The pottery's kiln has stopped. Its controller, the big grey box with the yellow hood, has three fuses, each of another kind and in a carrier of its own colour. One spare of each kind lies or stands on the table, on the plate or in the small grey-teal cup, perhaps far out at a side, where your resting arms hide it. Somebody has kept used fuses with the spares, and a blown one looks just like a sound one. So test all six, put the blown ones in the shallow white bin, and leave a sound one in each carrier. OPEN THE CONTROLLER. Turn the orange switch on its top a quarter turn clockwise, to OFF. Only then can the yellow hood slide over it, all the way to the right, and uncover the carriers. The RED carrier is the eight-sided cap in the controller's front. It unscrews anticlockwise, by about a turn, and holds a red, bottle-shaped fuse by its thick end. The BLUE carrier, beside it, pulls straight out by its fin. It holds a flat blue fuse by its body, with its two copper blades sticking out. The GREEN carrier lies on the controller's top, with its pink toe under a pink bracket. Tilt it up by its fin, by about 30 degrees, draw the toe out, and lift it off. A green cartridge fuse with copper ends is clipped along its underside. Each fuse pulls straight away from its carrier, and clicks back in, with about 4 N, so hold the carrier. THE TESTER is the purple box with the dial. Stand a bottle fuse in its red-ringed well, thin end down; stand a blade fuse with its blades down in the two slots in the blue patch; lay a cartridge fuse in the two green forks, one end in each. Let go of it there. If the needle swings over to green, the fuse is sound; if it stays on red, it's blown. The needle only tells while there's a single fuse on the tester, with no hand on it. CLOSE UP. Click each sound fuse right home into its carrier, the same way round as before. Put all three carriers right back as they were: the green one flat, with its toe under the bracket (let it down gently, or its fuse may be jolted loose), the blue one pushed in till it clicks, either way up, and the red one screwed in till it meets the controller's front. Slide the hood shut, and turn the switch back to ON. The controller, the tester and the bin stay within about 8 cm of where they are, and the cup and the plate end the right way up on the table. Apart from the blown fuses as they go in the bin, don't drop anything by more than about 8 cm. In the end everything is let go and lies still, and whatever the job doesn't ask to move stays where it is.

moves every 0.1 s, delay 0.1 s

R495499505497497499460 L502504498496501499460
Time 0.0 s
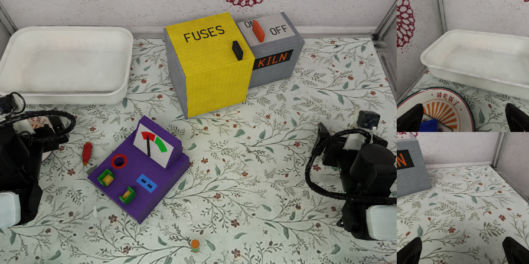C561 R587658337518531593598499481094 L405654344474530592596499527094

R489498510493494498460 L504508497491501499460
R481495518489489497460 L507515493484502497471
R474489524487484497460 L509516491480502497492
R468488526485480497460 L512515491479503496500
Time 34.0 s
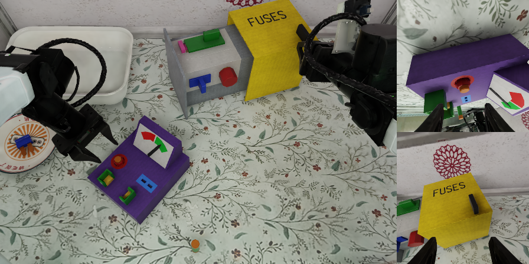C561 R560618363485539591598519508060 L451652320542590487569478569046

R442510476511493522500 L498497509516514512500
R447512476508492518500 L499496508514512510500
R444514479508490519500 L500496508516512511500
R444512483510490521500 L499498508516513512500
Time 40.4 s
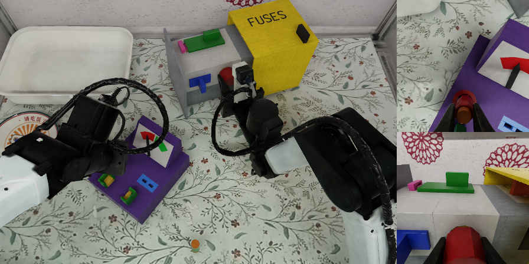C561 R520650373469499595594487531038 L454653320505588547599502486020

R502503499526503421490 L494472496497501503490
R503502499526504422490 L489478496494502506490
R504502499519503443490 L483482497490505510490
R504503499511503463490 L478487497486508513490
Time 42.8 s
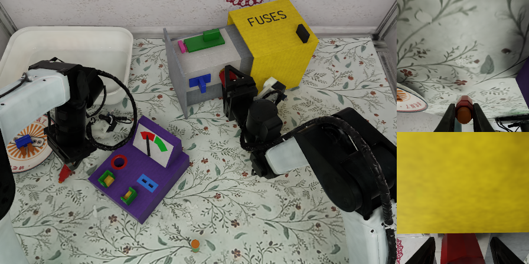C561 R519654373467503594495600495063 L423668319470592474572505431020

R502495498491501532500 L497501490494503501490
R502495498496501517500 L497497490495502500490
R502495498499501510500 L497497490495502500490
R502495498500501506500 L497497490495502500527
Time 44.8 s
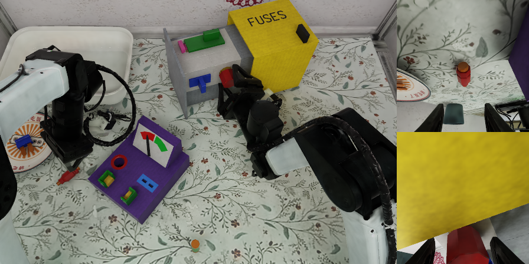C561 R520653372468501595460591486063 L423661319468590470570501428046

L507497503
L506497504
L506497504
L506498503
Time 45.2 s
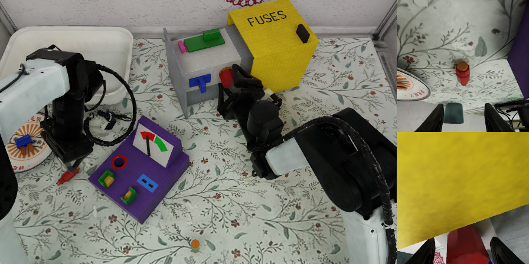C561 R520653372468501595461591486063 L423660319468590470570501428046

L504499501
L502500500
hold
hold
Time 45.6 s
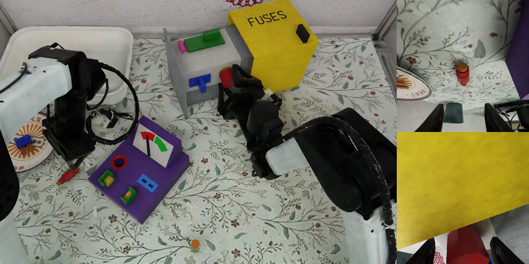C561 R520653372468501595461591486063 L424660319467590471570502429046

R498498499500499500489 L503496503502496497500
R496498498501499500489 L505492505505493495500
R497499498500499500493 L511487507508487491500
L516482508509483489500
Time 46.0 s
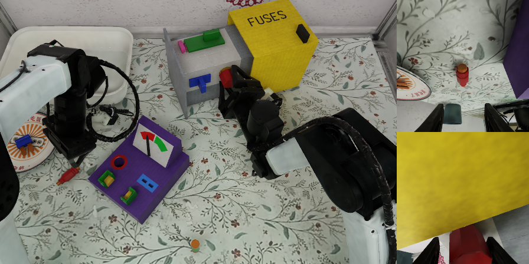C561 R520652372468501595461591486053 L426659320470591472572502431046

R498501499 L519477507510480486500
R499501499 L520473506511478483500
R499501499 L522471502510477481500
R499501499 L524469500509477480500
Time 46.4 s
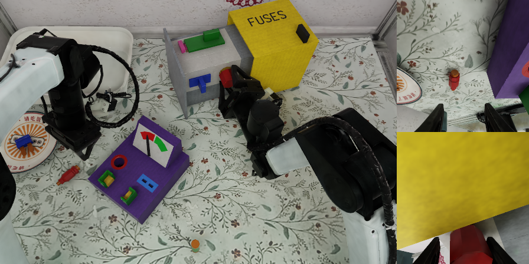C561 R520652372468500595461591486052 L431655322487596474583497445046

R499501499500500500460 L527468500507478479500
R499502500500500500460 L528469499506478479500
R499501500500500500463 L529469497504478478500
R499501500500500500463 L529469496503478477500
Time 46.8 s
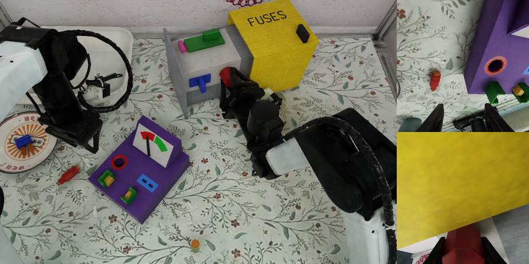C561 R520652372468501595461591486038 L439649321509597478591483463046

R499501500507500479463 L530468495501479477500
R499501499515501459490 L530468495499479476500
R499501499521501440490 L530468493497480476500
R500501499524502432490 L530468493496480476500
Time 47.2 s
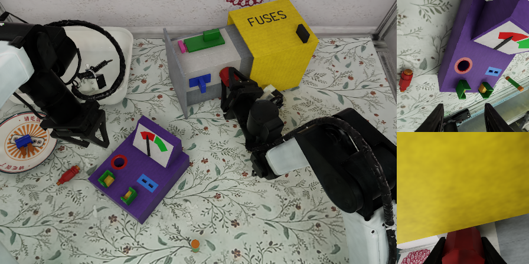C561 R520652372468501595478597492038 L447642319532593480592465482046

R500501499526502426490 L530468492495480477500
R500501499526502425490 L530469491493480477500
R500501499526502424490 L529471490490481477500
R501502499526502424490 L529472491488482478500
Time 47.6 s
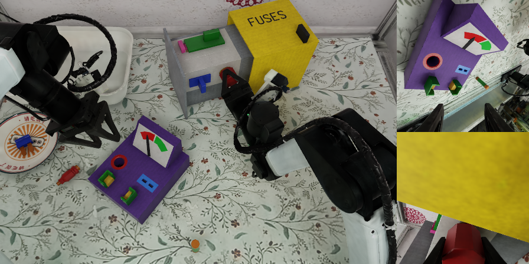C561 R520652372469500595544588514038 L456635317552583481585447502046

R501502500526503424490 L528473491487483479500
R501502500525503424490 L527474491485483480500
R501503500525503424490 L527475491484484481500
R501503500525503424490 L526476492483485482500
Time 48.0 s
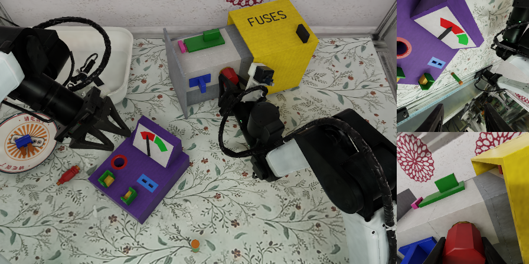C561 R521651372469500595590531529038 L463630314568570479573436526046

R501503500525503425490 L526479492481486484500
R501503501525503425490 L525481493480487486500
R502502501525503425490 L524485494479488488500
R502502501525503425490 L523489495479489490500
